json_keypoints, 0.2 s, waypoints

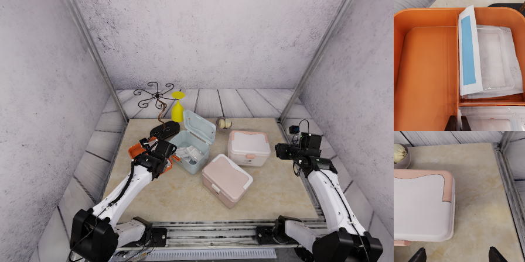R 329 -352 245, 76 -5 -65, -7 -100 0, 61. L 298 283 194, 57 38 -72, 56 -83 1, 2. Camera -121 75 900, 65 -2 -76, -2 -100 1
{"right": {"points": [238.8, -345.8, 322.9, 332.2, -311.0, 244.6, 326.8, -392.3, 244.5]}, "left": {"points": [229.1, 236.6, 280.5, 304.2, 273.3, 193.7, 291.6, 291.9, 193.6]}}

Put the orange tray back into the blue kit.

{"right": {"points": [238.7, -345.9, 322.8, 332.1, -310.7, 244.7, 326.8, -392.5, 244.5]}, "left": {"points": [240.4, 212.2, 296.6, 315.3, 257.3, 213.9, 302.7, 272.8, 213.3]}}
